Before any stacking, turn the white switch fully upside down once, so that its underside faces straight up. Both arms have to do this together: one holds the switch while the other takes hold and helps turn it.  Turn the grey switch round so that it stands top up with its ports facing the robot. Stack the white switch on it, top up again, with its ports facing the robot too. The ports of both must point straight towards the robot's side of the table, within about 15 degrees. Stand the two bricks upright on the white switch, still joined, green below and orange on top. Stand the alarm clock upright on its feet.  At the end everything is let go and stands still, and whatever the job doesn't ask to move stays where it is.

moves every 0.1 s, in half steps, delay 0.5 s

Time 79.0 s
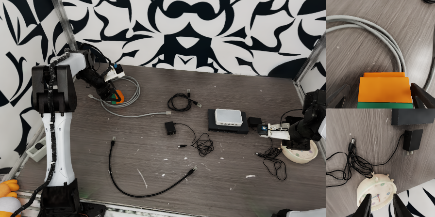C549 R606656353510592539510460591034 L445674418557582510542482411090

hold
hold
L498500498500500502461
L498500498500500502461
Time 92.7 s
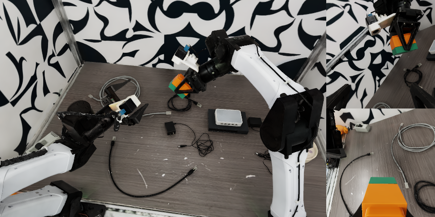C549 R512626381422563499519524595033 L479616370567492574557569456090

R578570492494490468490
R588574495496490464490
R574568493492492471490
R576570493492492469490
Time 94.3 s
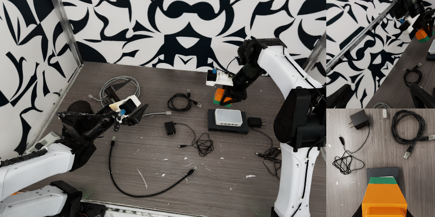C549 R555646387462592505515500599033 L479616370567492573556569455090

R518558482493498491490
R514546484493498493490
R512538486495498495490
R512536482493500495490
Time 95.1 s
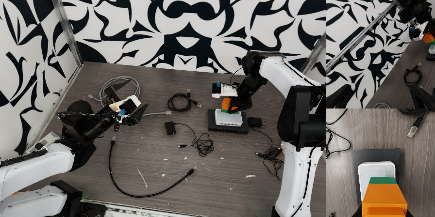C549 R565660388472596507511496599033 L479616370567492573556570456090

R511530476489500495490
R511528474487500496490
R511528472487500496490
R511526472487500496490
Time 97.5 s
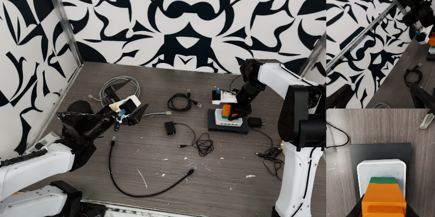C549 R566666386474597503511499599055 L479616370567492573556570456090

R508450503
R514426502
R518410502
R534418482500500496500
R548428462495500493500
R564448444494500487489
R573446439500500482489
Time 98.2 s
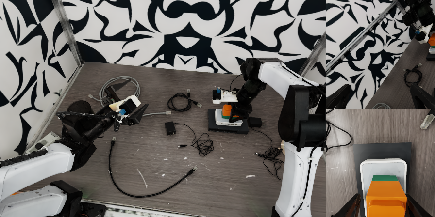C549 R567663386474597503511500599067 L479616370567492573556570456090

R569448441504498481494
R571462439503496479492
R573478441502496480492
R574488443502496480500
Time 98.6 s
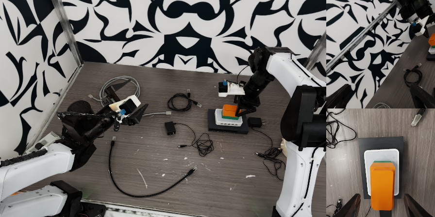C549 R572655385476597501512501599064 L479616370567492573556570456090

R576490450505498477492
R575492454507496477492
R570492459509496479500
R553490475510496483500
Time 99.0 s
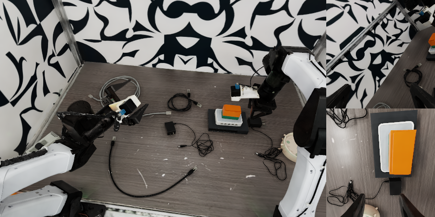C549 R582651375483599500513502599051 L479616370567492573556570456090

R546492482510496485492
R539494487508496485492
R538494483508496487500
R535492488508498487500
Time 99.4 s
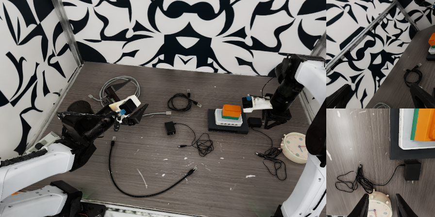C549 R593653365491600496513505599041 L479616370567492573556570456090

R531488490509498489500
R525488493509498489500
R523488493507498491500
R523488491507498491500
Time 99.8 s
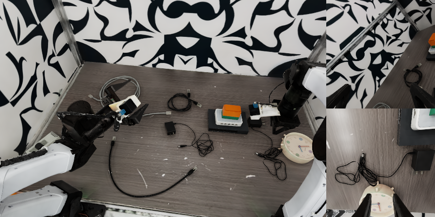C549 R599655361497600496513504599034 L479616370567492573556570456090

R523486491507498491500
R521486491507498491500
R516484496507498493500
R512482501507498493500
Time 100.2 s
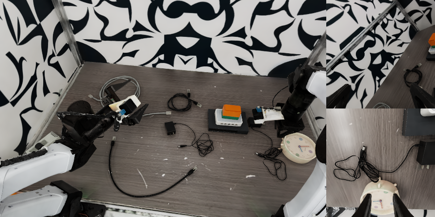C549 R603657359500600497513503599034 L479616370567492573556570456090

R508482501507498493500
R508482501507498495500
R506482499505498495500
R506482499505498495500
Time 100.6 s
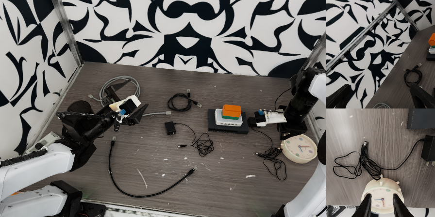C549 R605658357502600497513503599034 L479616370567492573556570456090

R506484499505500495500
R504490500
hold
hold
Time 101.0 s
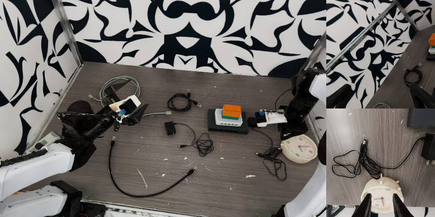C549 R606657357503600497512502599034 L479616370567492573556570456090

hold
hold
R502524500
R502548498500498500500
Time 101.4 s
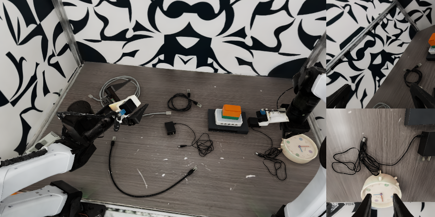C549 R606655357505600500512499599034 L479616370567492573556570456091

R504564498
R505566505
R506546513
R508544515
R509544511
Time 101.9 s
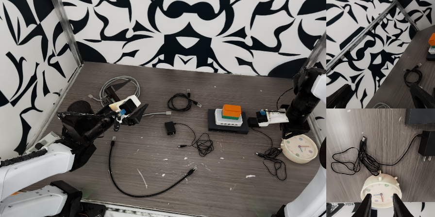C549 R606657357505600500512500599034 L479616370567492573556570456091

R509546507
R511540505
R513532504
R514528502
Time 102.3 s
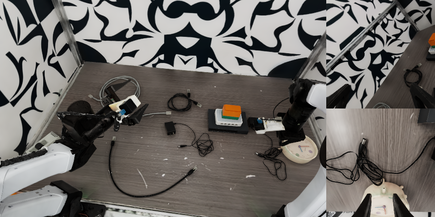C549 R607665356505600500511499599034 L479616370567492573556570456091

R508524501
R508522499
R510520499496496502500
R516520498496498502500
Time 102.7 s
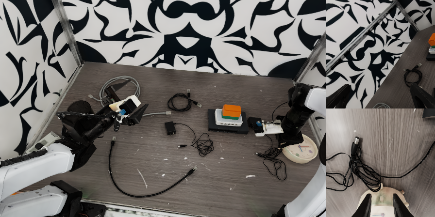C549 R608669356505600501511498599034 L479616370567492573556570456091

R512520497494498503500
R504518500494498503500
R500514502
R498512502
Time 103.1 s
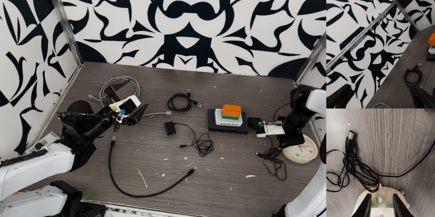C549 R610671356506600502511497599034 L479616370567492573556570456091

R498510502
R498510502
R499508504
R500504504
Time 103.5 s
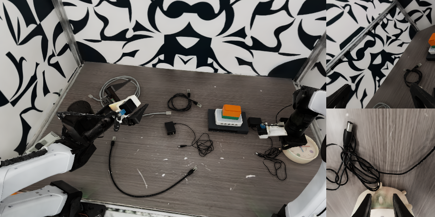C549 R612672356505600501511498599034 L479616370567492573556570456091

R501498506
R500496504
R500496504
hold
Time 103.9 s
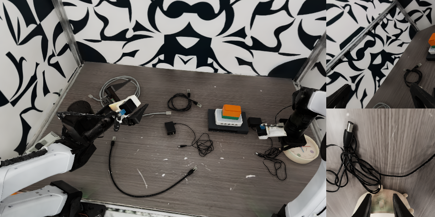C549 R612673355505600500511500599034 L479616370567492573556570456091

hold
hold
hold
hold
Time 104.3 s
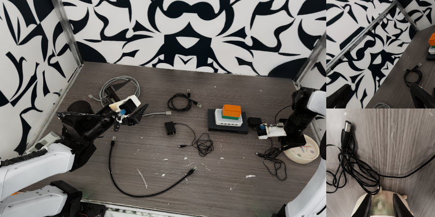C549 R612673356505600500510500599034 L479616370567492573556570456091

R498500498500500500466
R498500498500500500466
R498500498500500500487
R498500498500500500494
R498500498500500500494
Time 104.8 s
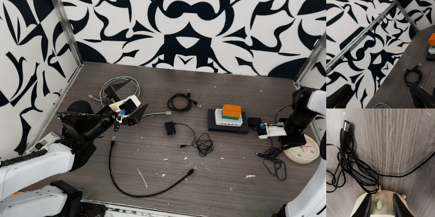C549 R612673356505600500510500599034 L479616370567492573556570456091

R498500498500500500494
R499498508
R500494516
R502482518
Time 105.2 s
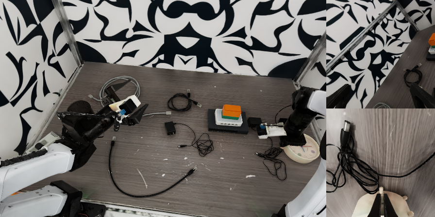C549 R612673356505600500510500599006 L479616370567492573556570456091

R504472518
R501450510
R499432504
R485428494502494498494 L516500496484508504500
R474426485503488494494 L531502492470516506500
R450438474508476487494 L545498488459522507500
R438446469513466478494 L551496486453526508500
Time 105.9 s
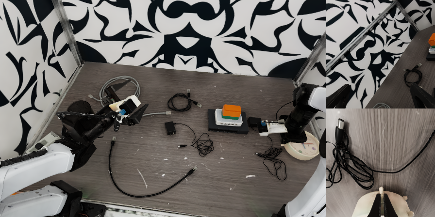C549 R613671359505600500510499599006 L479616370567492573556570456091

R433462464515460474494 L552510481447528509500
R438470471518460470494 L550524480441528511500
R445472483522460469494 L552534477439528514496
R448474486524460467494 L551536476437528514500
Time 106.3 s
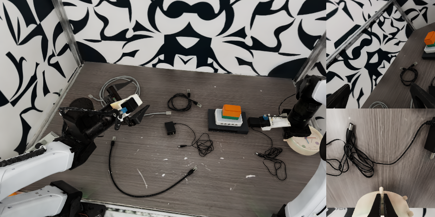C549 R611662359506600502508498600006 L482616370570498572554568449091

R448474488524460467494 L551532472439528512500
R448474488526462467494 L549528470439528512500
R448474490526462467494 L548526468439528512500
R450474490528464468494 L548524466441528511500
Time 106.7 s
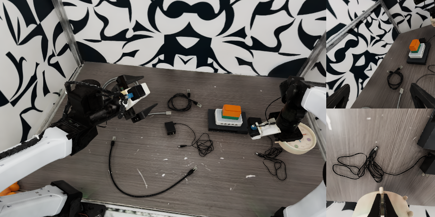C549 R597657352513599509486493599006 L489614369578514561544557431090

R451476492528464468494 L548524462441530511500
R451476492528464468494 L545524460441530511500
R449476492530466468494 L543522458441530509495
R447476492530466468494 L543522456441530509495
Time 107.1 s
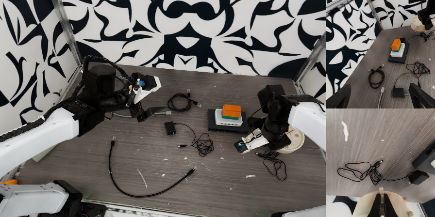C549 R585655346521596520461489592006 L498618368583533545532539414087

R447478492533468470494 L543522454439530510500
R449478494533470472494 L543520454439530510500
R449478494535472474494 L540518453439530510500
R447476494535472474494 L540518451439530510500
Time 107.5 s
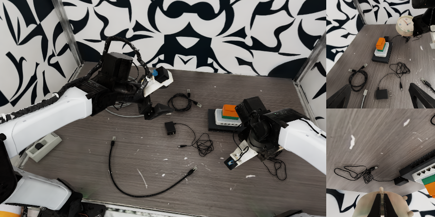C549 R574653341526590534438488578006 L506621366585546525519518403086

R445476493537470475494 L538518449439530510500
R445480493535470475494 L538516447439532510500
R449484494533472476494 L532514446441530509495
R455484497532478480494 L526510446445528509495
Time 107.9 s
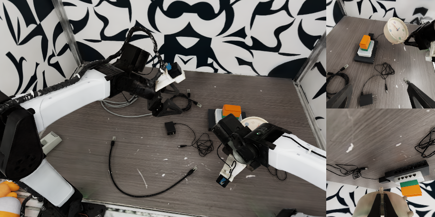C549 R562653336527584548420493559006 L514624364585553502506494400083

R464484502532482484494 L518506447451524508500
R481482508527492491494 L506498453460518505500
R485482510525494491494 L503496455466516502500
R485482510523494493494 L501494458468514502500
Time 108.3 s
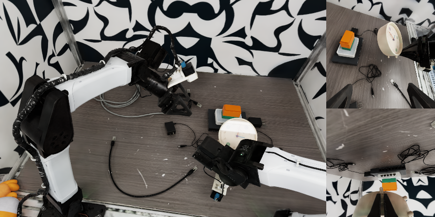C549 R551652332524575561408498538006 L522628362581555479496470405082

R481484506523492493494 L506494463470514502500
R481482508522492495494 L508496465470512502500
R483482508522492495494 L506496465470512502500
R485482508521492493494 L504492465472510501500
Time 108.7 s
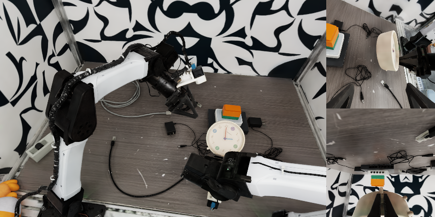C549 R545653330522569569404504527006 L526631360576554463489455412079

R485484508521492493494 L504492467472510501500
R489484509519494494494 L502490468474510501500
R493484511520496496494 L500490470476508501500
R498482512518498496494 L496490470478506501500
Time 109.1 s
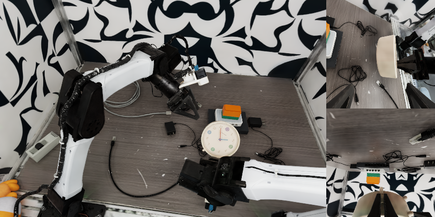C549 R541653329519567572402505521006 L528633358574552456486448416079

R499484512516500496494 L494488470480504500500
R501484512516500496494 L497486474482504500500
R501484512516500496494 L497486474484504500500
R501482512516500496494 L497488478486504500500
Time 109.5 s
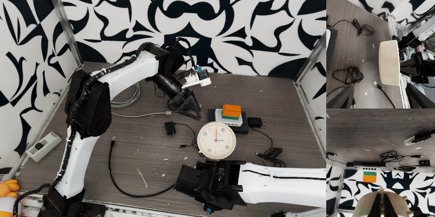C549 R539653328517565574402506518006 L529633357572550452484444419079

R501484510514500498494 L496494482488502501500
R501488508512500499494 L497498488492500501500
R503494506508500499494 L497500494
R502496504
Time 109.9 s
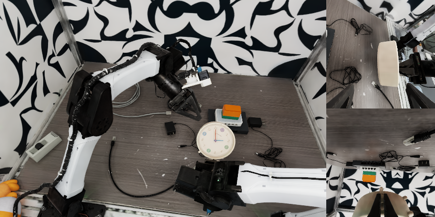C549 R538653328517564575402506517006 L529633356571549450483442420079

L498504498
L498504498
hold
hold
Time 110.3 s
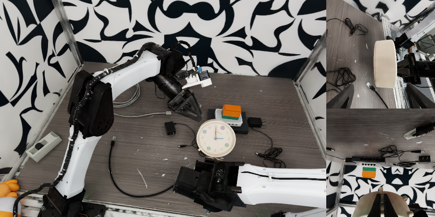C549 R538651329518559578402506517006 L529631354571546446482439423079

hold
hold
L500496500
L500496500
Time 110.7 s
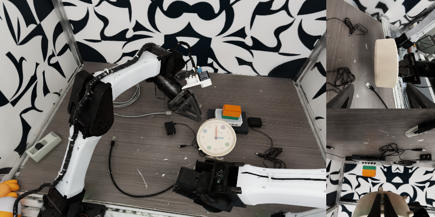C549 R539651330518558579402506518006 L529632354571545446482438424079

L500496500
L500494500
L510500487
L517502474
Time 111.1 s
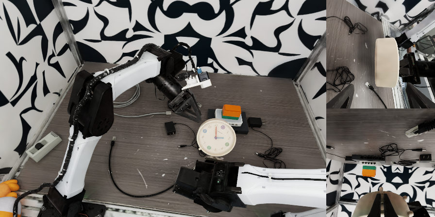C549 R539651330518558579402507517006 L529632354571545446483437425079

L517500474
L522492479
L519490492505498495500
L517496494505496495500
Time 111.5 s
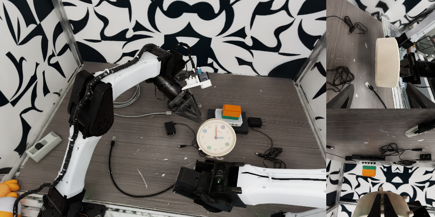C549 R539651330518558579402507517006 L529633353571545446483436425079

L514496496503498496500
L514496496506498497500
L516492498505498495500
L516494496506498497500
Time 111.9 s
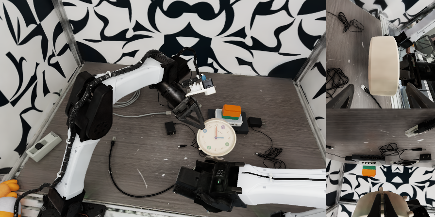C549 R539651330518558579402506517006 L531635348570545444483435426079

L515496494506498497500
L512494499506498497500
L506492501506498497500
L503488506508498497500
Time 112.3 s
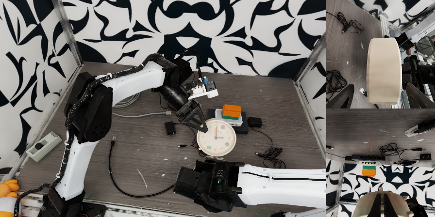C549 R539651330518558580402506517006 L534636347570545445483435426079

L501488506508498497500
L501488506508500497500
L501488506508500497500
L500492504506500497500
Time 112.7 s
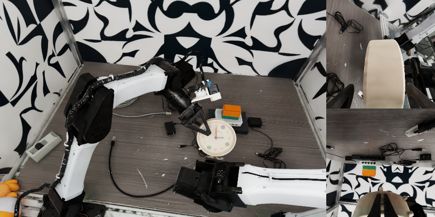C549 R539651330518558580402506517006 L536637345570545444483434426078

L501492506506500497500
L501494506
L500498504
L500500504
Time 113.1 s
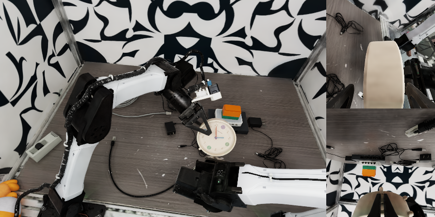C549 R539651330518558580402506517006 L536637345570545445483435426078

L500498504
L500498504
L500498504
hold
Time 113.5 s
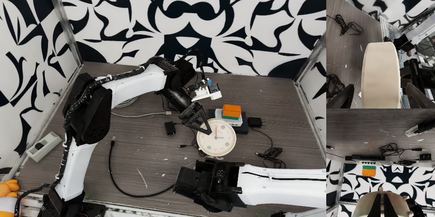C549 R539651329518558579402506517006 L536636345571545445483436425078

hold
hold
hold
L500502500498500500460
